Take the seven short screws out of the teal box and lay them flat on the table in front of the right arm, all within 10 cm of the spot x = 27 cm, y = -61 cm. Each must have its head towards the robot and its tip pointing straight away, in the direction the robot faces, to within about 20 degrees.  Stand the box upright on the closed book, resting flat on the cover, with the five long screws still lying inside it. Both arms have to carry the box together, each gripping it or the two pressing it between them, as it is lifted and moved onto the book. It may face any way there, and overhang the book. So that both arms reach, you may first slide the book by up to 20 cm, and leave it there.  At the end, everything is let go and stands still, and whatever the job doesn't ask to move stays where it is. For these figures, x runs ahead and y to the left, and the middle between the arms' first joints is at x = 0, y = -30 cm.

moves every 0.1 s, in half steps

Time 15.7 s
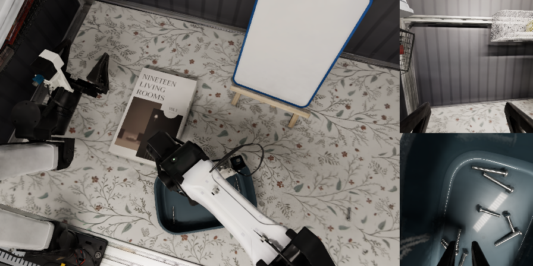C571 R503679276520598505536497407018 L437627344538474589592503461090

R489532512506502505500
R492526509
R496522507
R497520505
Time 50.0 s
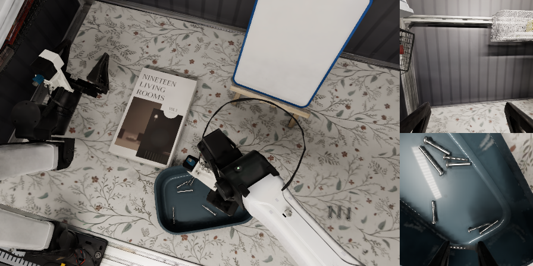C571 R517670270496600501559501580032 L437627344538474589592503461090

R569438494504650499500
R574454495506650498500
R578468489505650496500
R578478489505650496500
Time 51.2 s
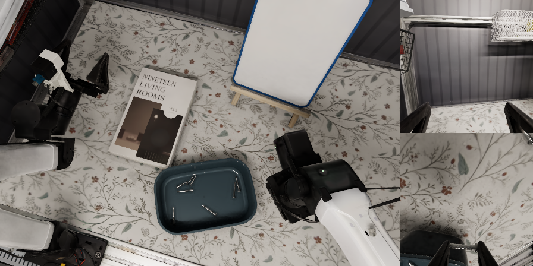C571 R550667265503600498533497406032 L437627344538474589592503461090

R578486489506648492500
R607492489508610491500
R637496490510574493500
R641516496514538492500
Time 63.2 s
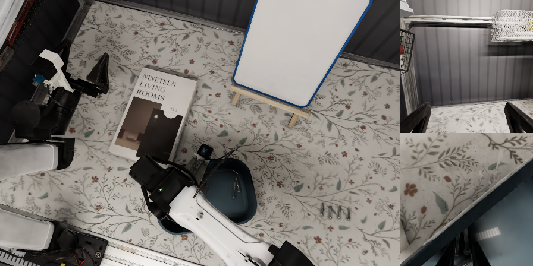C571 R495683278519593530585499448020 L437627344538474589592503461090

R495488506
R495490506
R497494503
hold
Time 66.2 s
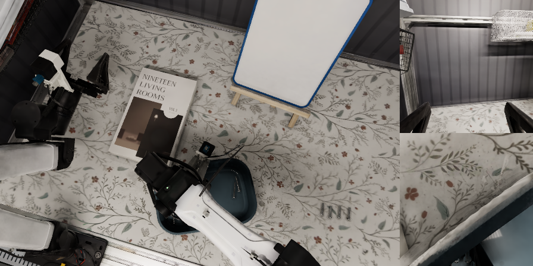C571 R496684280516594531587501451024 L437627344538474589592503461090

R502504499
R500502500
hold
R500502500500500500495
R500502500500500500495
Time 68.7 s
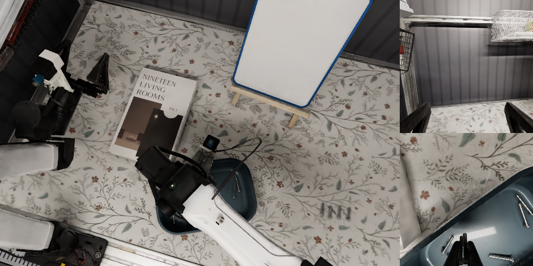C571 R501670279515593532588502453008 L437627344538474589592503461090

R644424465499486498500
R657468459496484495500
R647482467499480498500
R635482476503478503500
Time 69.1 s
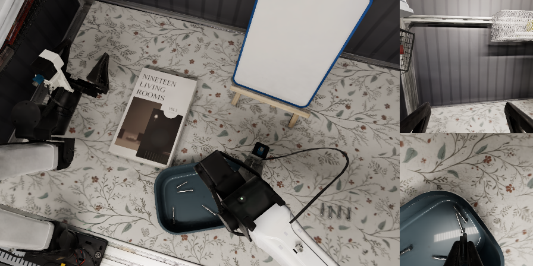C571 R529667271518594528589495456008 L437627344538474589592503461090

R630478480507476504500
R627480485507474504500
R626486483507472504500
R626494489509472502500
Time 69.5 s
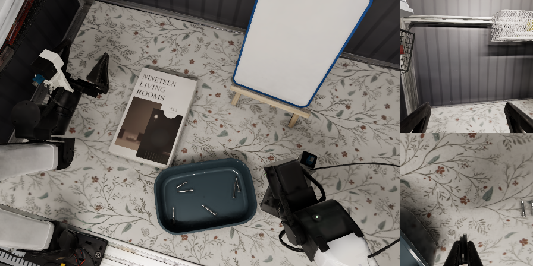C571 R553667266516595528591496459008 L437627344538474589592503461090

R625496494513470500500
R602510505515468500500
R583524513518468499500
R546534520516472499500
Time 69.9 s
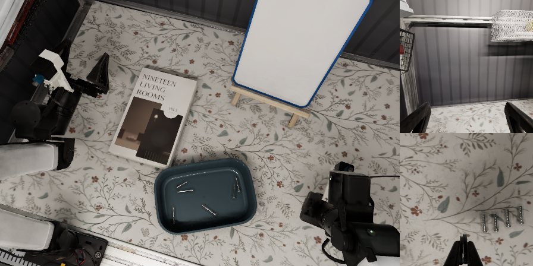C571 R573674262515595529593496464008 L437627344538474589592503461090

R524536524516476499500
R505524532517482501500
R501522533517488501500
R501512531515492500500
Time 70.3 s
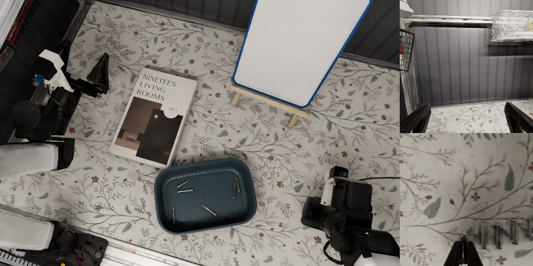C571 R575682262513594531596497471008 L437627344538474589592503461090

R500506529515494500500
R500500521511496501500
R498500513507498502500
R497500505503498503500
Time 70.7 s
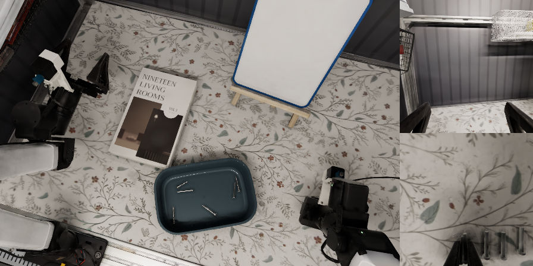C571 R575684263512594532596497472008 L437627344538474589592503461090

R496502499501500504500
R496498501
R498492507
R498492507
R498492507
R498492507
R498492507
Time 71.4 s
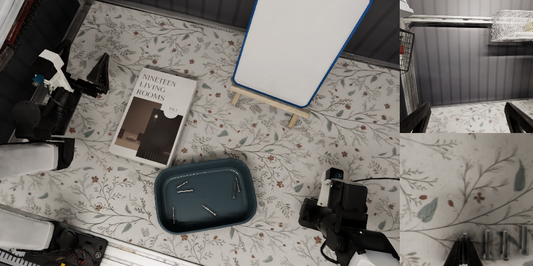C571 R575685262512594531596497472008 L437627344538474589592503461090

R498492507
R498492507
R498492507
R500492506
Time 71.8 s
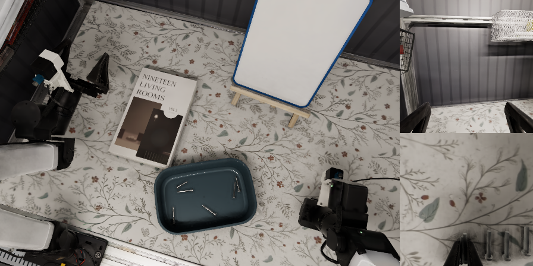C571 R575685262511594532596498472009 L437627344538474589592503461090

R500492506
R502492506
R502494506
R501496504
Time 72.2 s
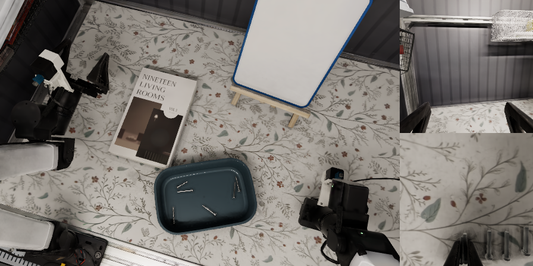C571 R574685262510594532596499473009 L437627344538474589592503461090

R501496504
R501496504
R501496504
R501496504
R501496504
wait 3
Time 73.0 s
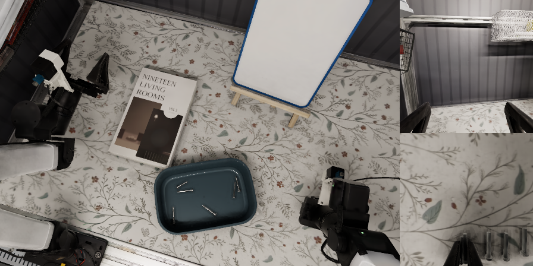C571 R575684263511594533596499473009 L437627344538474589592503461090

hold
hold
R499502498499498498522
R499502498499498498522
R499502498500500500514
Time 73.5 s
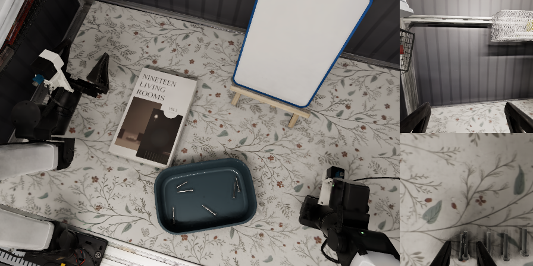C571 R575684263511594533596499473030 L437627344538474589592503461090

hold
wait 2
R499474498498496501500
R499448498498494501500
R474414504496484501500
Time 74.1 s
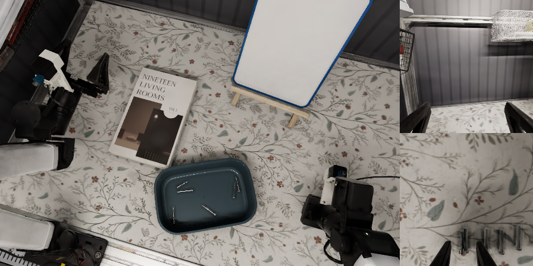C571 R575679264511593534596499473030 L437627344538474589592503461090

R449396505492474500500
R400422501486466502500
R365454494480462502500
R349488491475464501500
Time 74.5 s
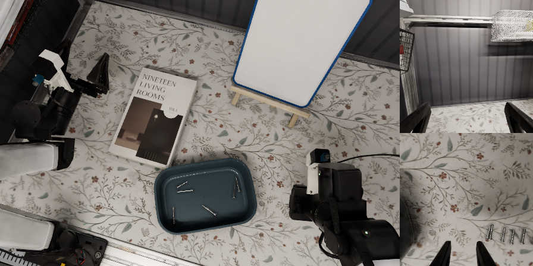C571 R557664269501593537600500495030 L437627344538474589592503461090

R353502496476472497500
R358508507480476496500
R358506513484478494500
R358508520488478493500
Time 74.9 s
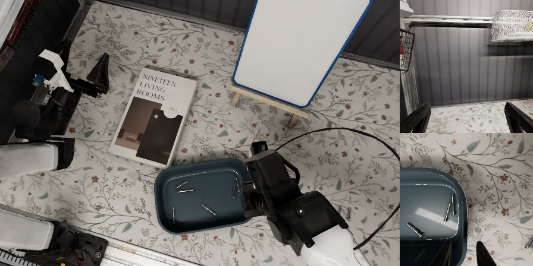C571 R530664271495596528599500517030 L437627344538474589592503461090

R356510522489476493500
R356514520489474493500
R356516520489472493500
R375516516489476491500
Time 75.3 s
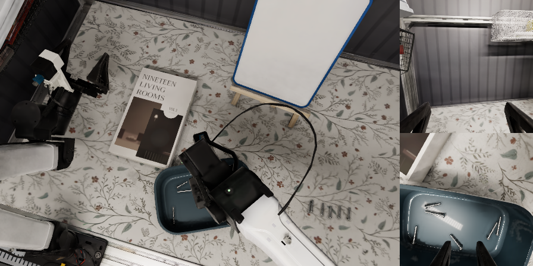C571 R503664276491597524594500534030 L437627344538474589592503461090

R393518513489478491500
R428518505489484491500
R449520498489488491500
R478520490489492491500
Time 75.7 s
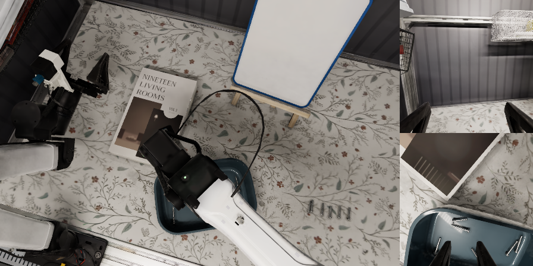C571 R490664279490597522591500541030 L437627344538474589592503461090

R492520488491494492500
R502520487491496492500
R503520489492496494500
R502518491492496494500
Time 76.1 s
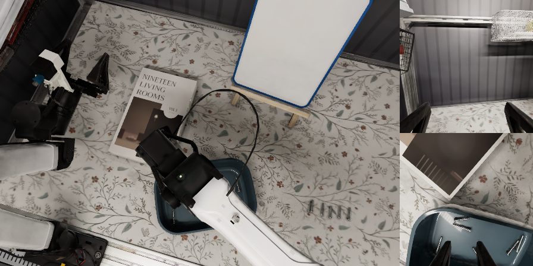C571 R489664279491597521591499542030 L437627344538474589592503461090

R500518492494496495500
R500516494494498495500
R500512494
R501506496
